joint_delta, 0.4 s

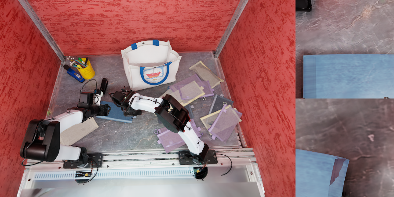R joints 55 127 93 -51 9 55, 273 39 14, 18 -3 -98, 1 -100 3, 1. L joints -9 83 30 -4 11 -3, 302 226 32, 48 -27 -83, -20 -96 19, 79. Camera -115 -40 934, 47 -1 -88, -3 -100 -1

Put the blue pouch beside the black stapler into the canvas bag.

R500500493518494498501 L633442503494819460472
